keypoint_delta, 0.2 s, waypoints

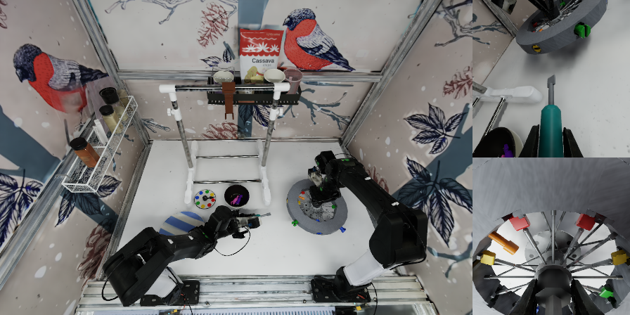R 345 766 395, 0 100 1, 97 0 25, 32. L 75 789 330, 80 41 43, 23 46 -86, 21. Camera 894, 1 77 63, 100 -1 0

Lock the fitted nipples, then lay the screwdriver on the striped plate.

R499497500530500514469501485 L504494513505494487514523455
